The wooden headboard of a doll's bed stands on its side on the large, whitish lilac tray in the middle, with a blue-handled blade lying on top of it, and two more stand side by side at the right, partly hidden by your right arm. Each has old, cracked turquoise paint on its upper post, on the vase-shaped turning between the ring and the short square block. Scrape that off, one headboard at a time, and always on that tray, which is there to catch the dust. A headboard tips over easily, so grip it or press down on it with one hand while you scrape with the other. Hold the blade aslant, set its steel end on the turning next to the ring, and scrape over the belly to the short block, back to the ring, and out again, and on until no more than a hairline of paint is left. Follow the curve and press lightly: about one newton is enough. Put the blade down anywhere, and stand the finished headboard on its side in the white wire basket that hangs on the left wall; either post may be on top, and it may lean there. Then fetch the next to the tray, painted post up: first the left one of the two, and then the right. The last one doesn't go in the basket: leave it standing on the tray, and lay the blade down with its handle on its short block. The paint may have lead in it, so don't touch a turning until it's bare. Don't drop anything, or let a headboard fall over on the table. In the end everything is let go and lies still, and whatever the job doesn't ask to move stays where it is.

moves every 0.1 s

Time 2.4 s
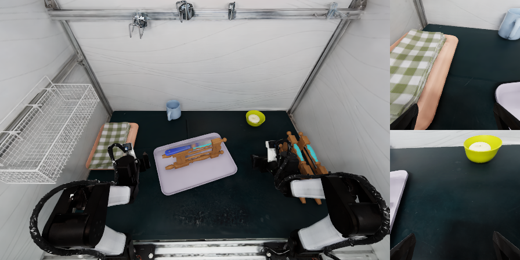C550 R580686363481548586598509516094 L429681359479542588597502523094

R494490501500495500464 L505490499500505500464
R487480502501490500464 L510481498500510500464
R477464504502482499480 L517465497500518500481
R470448507504476499500 L521455497500523500500
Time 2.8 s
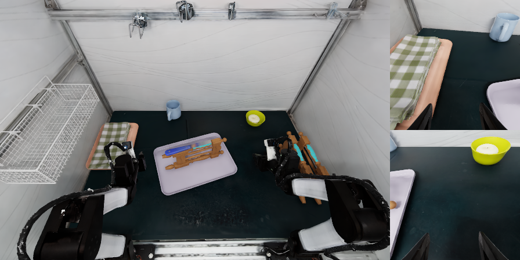C550 R577681364475548584597509524059 L431674358487540591599501514058

R465443506503472499500 L525454497499527501500
R463448502501470499500 L529458495497529501500
R462461496498468499500 L532470492494531501500
R462469493497468499500 L533476490493531501500
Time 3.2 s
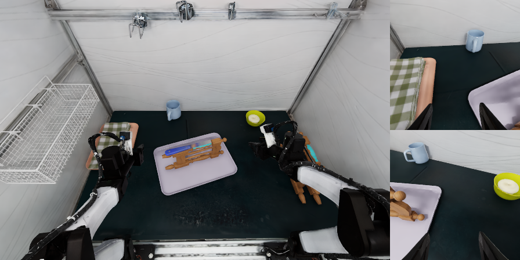C550 R567663368454544577587505549059 L437658358509538592599502489058

R461476492497467499500 L533482489494532500500
R461483493497467499500 L533485488495532500500
R461495493496468499500 L533491488497532500500
R461502491496467500500 L533495488498532500500
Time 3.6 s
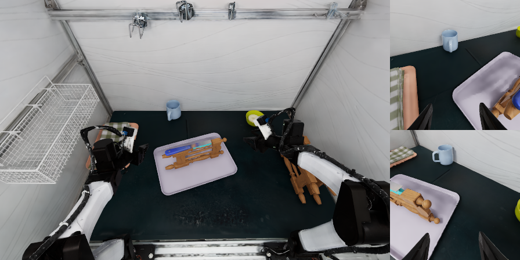C550 R558657369436546562570502571059 L445653356534541585592502462058

R460504490497467500500 L533499489499533500500
R462503492499467500500 L531501489499532500500
R462501492500467501500 L531499489500532499500
R463500491500467501500 L531497488501532499500
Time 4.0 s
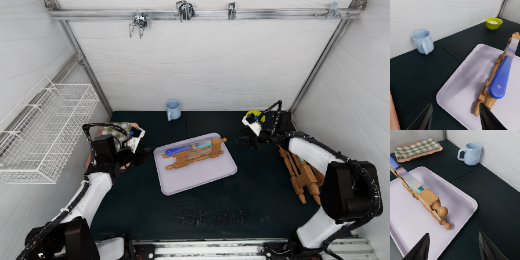C550 R548658371422547541547501588059 L453655354556543570578501437058

R463500490499468501500 L530496488501532499500
R465501488498468501500 L529497487501531499500
R475501485497476502500 L522497487501524498500
R478502484496478503500 L521498486500522498500
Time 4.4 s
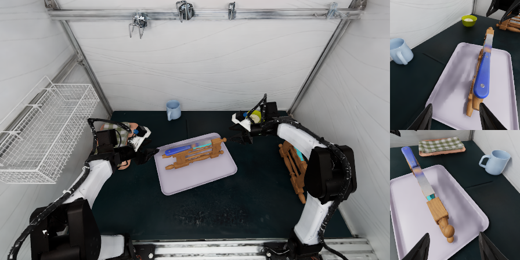C550 R539659372415549521522497597059 L458655353571544555560502420058

R481502483495480503500 L520498486499520497500
R480499488496481503500 L520497488499520497500
R483499486495484503500 L517497489500517497500
R486499484494486503500 L515497488499515497500
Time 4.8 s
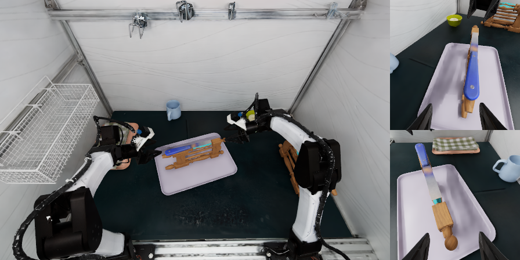C550 R535660372414550508507496600059 L462655352579544543547502412058

R487498486494488503500 L514497489499513497500
R487498488495488503500 L514496490499513497500
R487499488494489503500 L514496490499512496500
R487500487494489503500 L514496490498512496500
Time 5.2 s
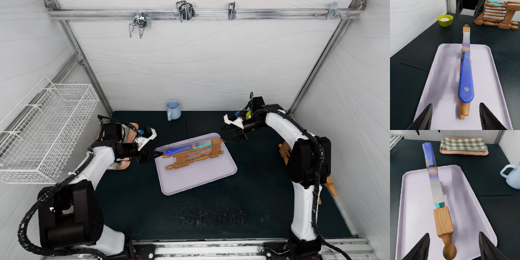C550 R532660373414551500497494600059 L464656351582545536539503408058

R489499487493491504500 L512496490498510496500
R492499487493493504500 L510495491498508496500
R495498487492495504500 L508495492498506496500
R496497489493497504500 L507495493498504496500
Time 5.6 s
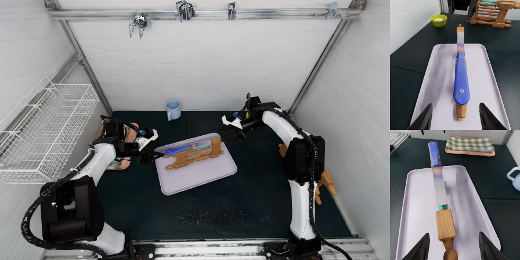C550 R530660372414551495491495599059 L465656350584545531534503406058

R496496490493498504500 L506494494498503496500
R496496491493498504500 L506494494498503496500
R496497493494499503500 L505495496499503496500
R497499495496499502500 L503496498499502497500
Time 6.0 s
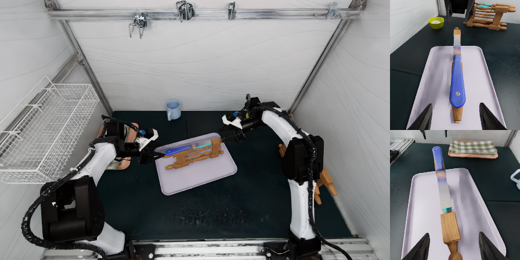C550 R530659370413549492490499599059 L466655349586543529532501405058

R498499496 L502498499
hold
hold
hold
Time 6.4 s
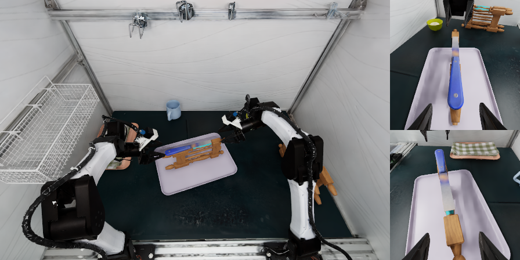C550 R529659369413548491489500599059 L467654349586542528531500405058

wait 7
R496508500500497500500 L507506502
R492514499500494500500 L514511505
R493513498500494500500 L512512504
R492513495500493500500 L511516504
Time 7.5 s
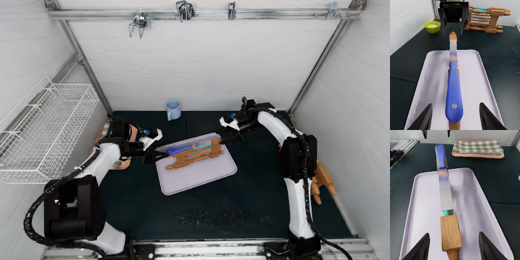C550 R527663369413548487485501599059 L471655349587541526528501404058

R494509494500493500500 L509517505
R494507496501493500500 L510518505498498502500
R495506496500494500500 L508516504
R496506494499495500500 L505515505499498502500
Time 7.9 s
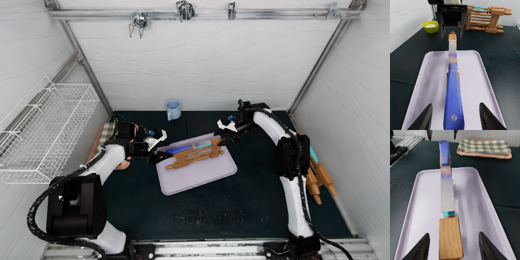C550 R525666369414548482479499598059 L475657350588540526528501404058

R497505494499496500500 L503514504499497502500
R497504495499496500500 L504515503499498502500
R496505496499496500500 L504515503498498502500
R496505496499496500500 L504515503498498502500
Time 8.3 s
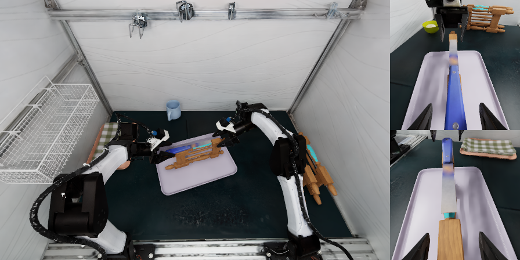C550 R524668369415548479476499597059 L477659352588540526528501404058

R497505495499496500500 L503514502498497502500
R498503495499497500500 L501512501498497502500
R499500496 L499511500499497502500
R500499496 L498509501499498502500
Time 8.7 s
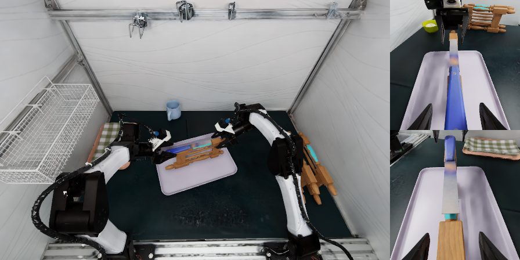C550 R523669368415548477473499596059 L478660352588540526528501404058

R500499497 L498509500499498502500
R500499497 L498509500499498502500
R500499497 L498509500499498502500
R500499498 L498508499
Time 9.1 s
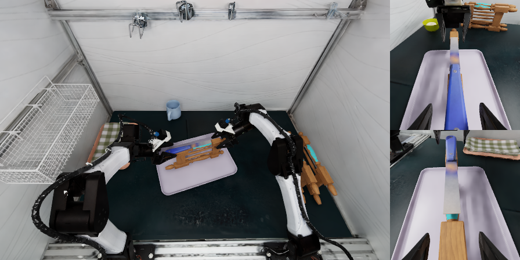C550 R524669368415548476473499596059 L478661352587541527529501404058

L498505499
L499502500
hold
hold
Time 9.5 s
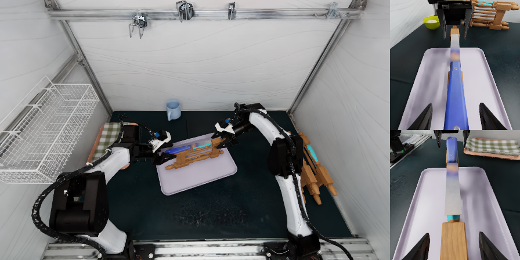C550 R523669367415548476473500596059 L478662352586542527530501405058

hold
hold
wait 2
R500499500500500500494 L500500500500500499494
R500499500500500500494 L500500500500500499494
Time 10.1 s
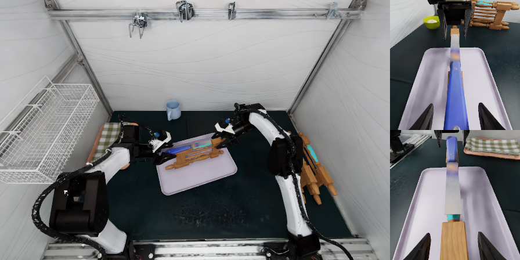C550 R523669367415548476473500596055 L478663352586542527530501405054

R500499500500500500488 L500500500500500500488
R500500500500500500488 L500499500500500500488
R500500500500500500488 L500499500500500500488
R500500500500500500488 L500499500500500500488
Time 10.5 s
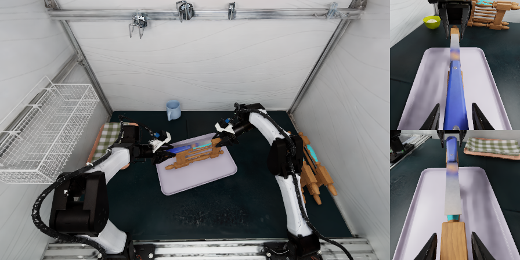C550 R523669367415548476473500596038 L478663352586542527530500405037

R500500500500500500488 L500499500500500500488
R500500500500500500488 L500499500500500500488
R500500500500500500488 L500499500500500500488
R500500500500500500488 L500499500500500500488
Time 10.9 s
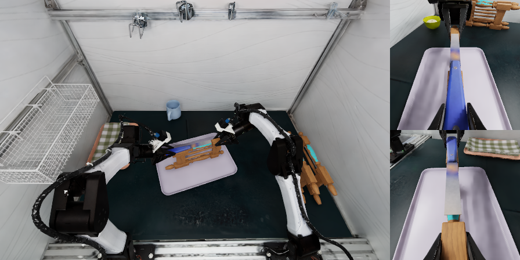C550 R523669367415548476472500596026 L478663352586542527530500405026

R500500500500500500488 L500499500500500500494
R500500500500500500494 L500499500500500500494
R500500500500500500494 L500499500500500500494
R500500500500500500494 L500499500500500500504
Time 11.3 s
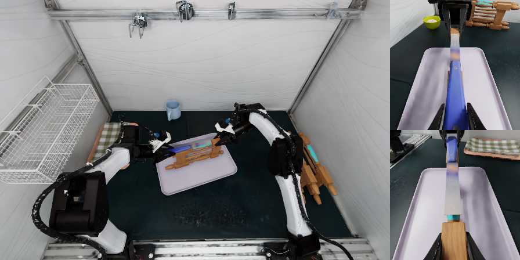C550 R523669367415548476472500596026 L478663352586542527530500405026

R500500500500500500504
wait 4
L499487499
L499476498499499501500
R500501500 L493466490498495505500
R500502500 L488459483498491509500
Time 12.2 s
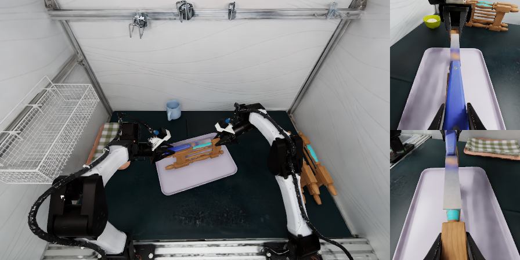C550 R523669367415548476472500596026 L477658350585545528532498405026

R500502500 L482461476497487513500
R500503500 L481468475495486514500
R500503500 L484483482494488512500
R500503500 L484489487491491513500
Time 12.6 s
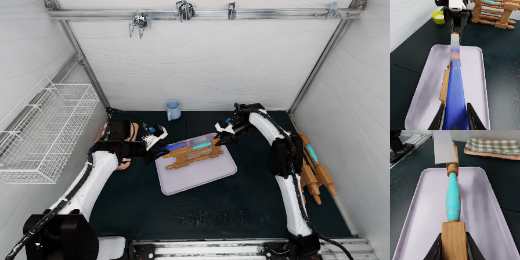C550 R523669367415548476472500596026 L473646343575555536542501409026

R500503500 L483491491491493514500
R500503500 L484489493493494514500
R500503500 L486492496493497514500
R500503500 L487497497492500515500
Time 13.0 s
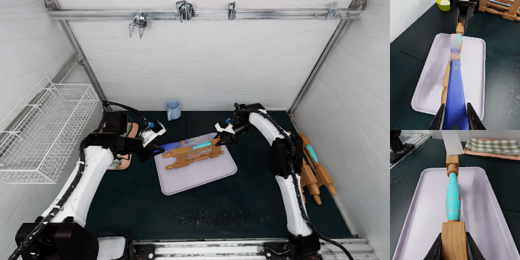C550 R523669367415547476472499596026 L469641342566566536548500412026

R500503500 L489497499493502514500
R500503500 L492500499494503512500
R501503500 L492501497494503511500
R501503500 L493500498495503511500
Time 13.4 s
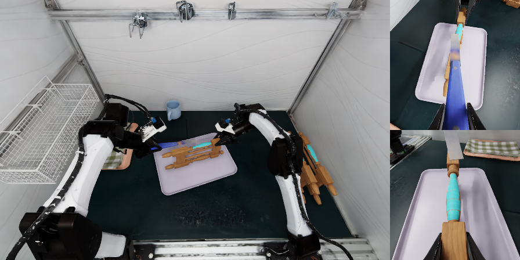C550 R523669367415546476473499596026 L466640343559575530547499412026

R501503500 L493498500495504511500
R501503500 L493498500496504510500
R501503500 L495500500497503507500
R501503500 L496503498498502505500
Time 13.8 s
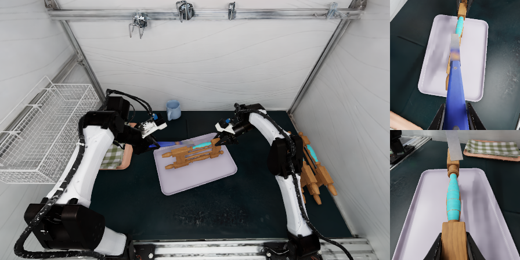C550 R523669367415546476473499596026 L465638343554580526545499411026

R501503500 L498503498499502503500
R501503500 L499502500500502502500
R501503500 L500501502501502502500
R501503500 L500501503502502502500
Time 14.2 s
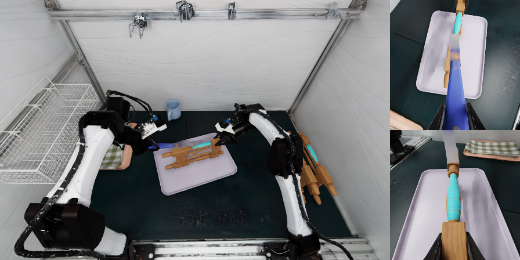C550 R523669367415546476473499596026 L464639342553581525545498411026

R501503500 L500500503
R501503500 L500500502
R501503500 L500499502
R501503500
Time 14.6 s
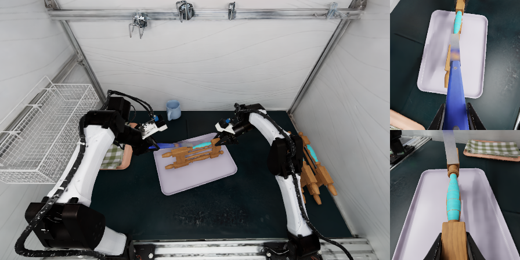C550 R523669367415546476473499596026 L464639342552582525544499410026

R501503500
R501503500
R501503500
R501503500
R501503500
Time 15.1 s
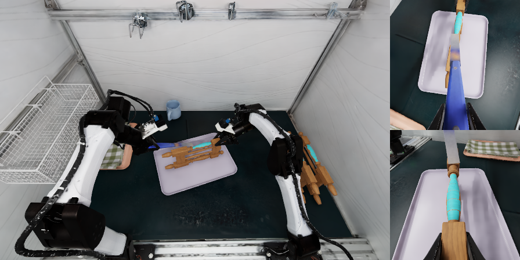C550 R523669367415546476473499596026 L464639343552582525544500410026

R501503500
R501503500
R501503500 L498500503499502499500
R501503500 L497501505499505499500
R501503500 L496501505498505499500
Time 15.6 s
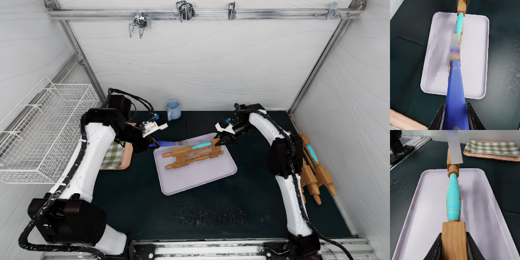C550 R523669367415546476473499596026 L464639345552582525541502409026

R501503500 L497502501498506498500
R501503500 L496500500497506498500
R501503500 L495499500497507497500
R501503500 L496499500497507497500
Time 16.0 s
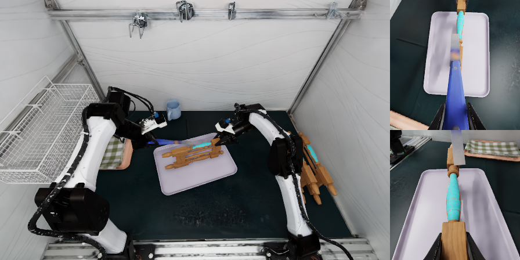C550 R523669367415546476473499596026 L463639348553582522536502407026

R501503500 L498501496497505497500
R501503500 L500500493497503497500
R501503500 L501499492497502496500
R501503500 L501499493497501496500
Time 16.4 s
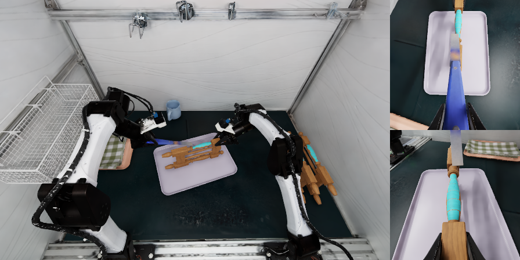C550 R523669367415546476473499596026 L462640348553582519533501405026

R501503500 L501499494497501497500
R501503500 L500499495497500497500
R501503500 L500499496498500497500
R501503500 L500500497
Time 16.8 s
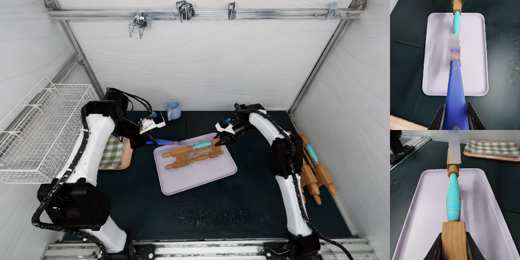C550 R523669367415546476473499596026 L462639347555581519532500405026

R501503500 L501500498
R501503500 L501501498
R501503500
R501503500
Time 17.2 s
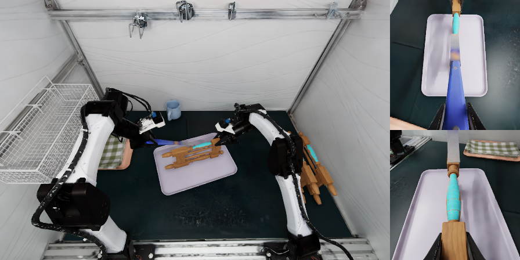C550 R523669367415546476473499596026 L462639347556581518532499405026

R501503500
R501503500
R501503500
R501503500
R501503500
R501503500
